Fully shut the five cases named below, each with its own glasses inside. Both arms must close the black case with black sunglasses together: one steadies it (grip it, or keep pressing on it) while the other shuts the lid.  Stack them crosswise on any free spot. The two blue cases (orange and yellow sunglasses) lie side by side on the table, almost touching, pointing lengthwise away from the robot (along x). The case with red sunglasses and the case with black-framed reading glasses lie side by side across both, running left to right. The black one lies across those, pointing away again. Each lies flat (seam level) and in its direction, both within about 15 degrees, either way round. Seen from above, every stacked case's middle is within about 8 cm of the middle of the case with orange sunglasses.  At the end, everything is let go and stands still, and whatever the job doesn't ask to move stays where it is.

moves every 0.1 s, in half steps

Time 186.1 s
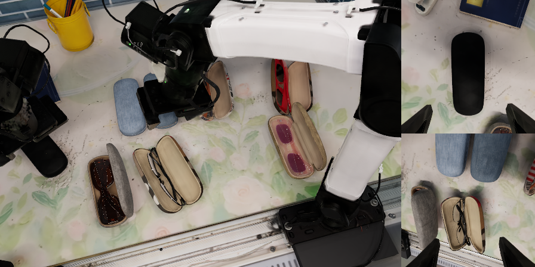C560 R487642338474597498588525540070 L416652338479595523571499570088

R518524459498490510500
R513524466498490510500
R507524471498492508500
R512528468497492505500
R510526469497492505500
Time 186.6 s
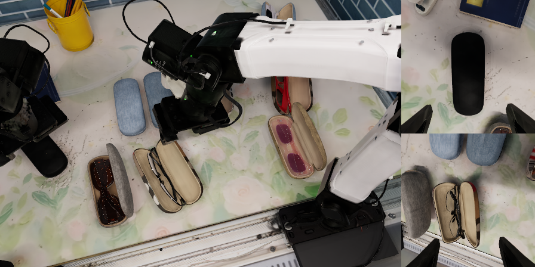C560 R492645332471596497586528543070 L416652338479595523571499570088

R506522475497494505500
R505522479497494505500
R503520480497494503500
R503520480495494503500
R503520480495494503500
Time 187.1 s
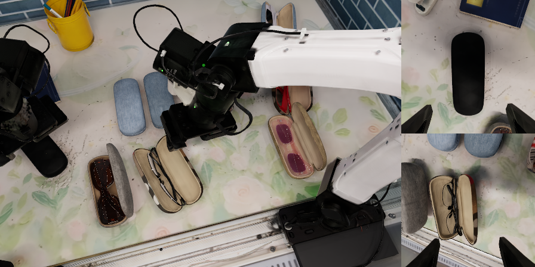C560 R495646330469595497585529544070 L416652338479595523571499570088

R503520480495494503500
R500518484495494503500
R495516486498496501500
R493516488
R494516490
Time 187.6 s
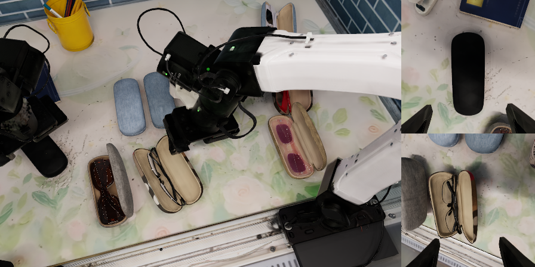C560 R496647329468595496584530545070 L416652338479595523571499570088

R496516491
R496516491
R496514493
R495508495
R497506497
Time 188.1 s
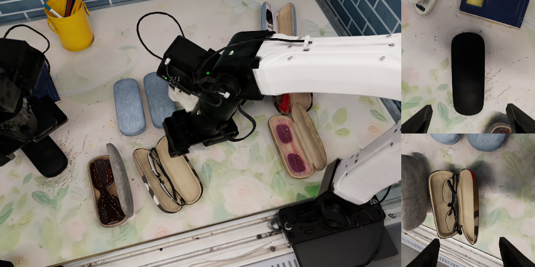C560 R495648328467594496583531546070 L416652338479595523571499570088

R499506498
R500506498
R502506499
R502504499
hold
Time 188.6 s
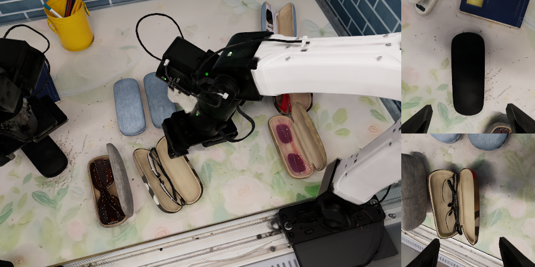C560 R495648328467594495583531546070 L416652338479595523571499570088

hold
hold
R498508500494498507519
R495514497490498516519
R487526495483496527511
R476528498482496539500
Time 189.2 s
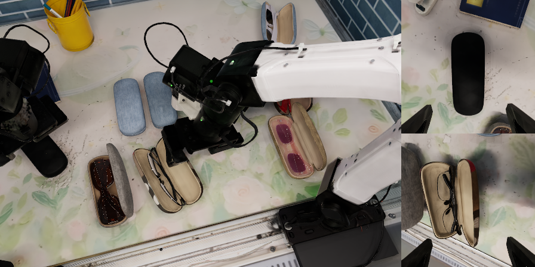C560 R496654326464593488582537543089 L416652338479595523571499570089

R455534497483494545500
R437538495486492548500
R440518500494492540500
R435524503499494531500
R429528503502498523500
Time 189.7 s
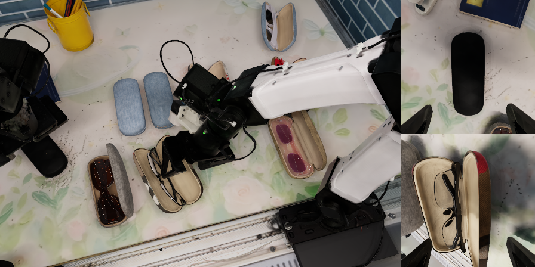C560 R490664324450584479574554540089 L416652338479595523571499570089

R441526504504500517500
R461512501503500513500
R500500500500500500500
R500500500
R504502499
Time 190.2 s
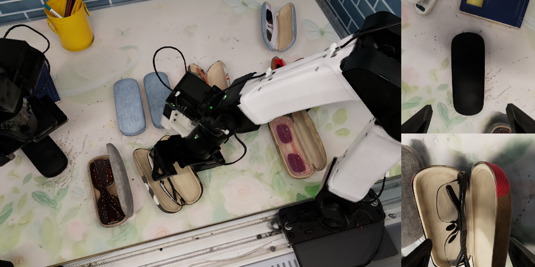C560 R487667323447582479572556540089 L416652338479595523571499570089

R504500499
R504500499
R502494500500500500500
R498490501
R493488504501502502500
R486486505503504505500
R479488501503502505500
R470488497505502505500
R467478498507502504500
R467470502508502500500
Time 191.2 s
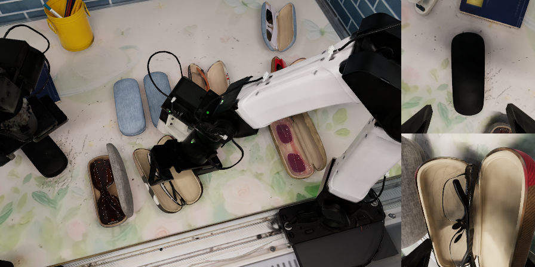C560 R485667320448582478572556540089 L416652338479595523571499570089

R467462508511504499500
R469460509509504496500
R479472509509504496500
R489482510505504497500
R502490517504504499500
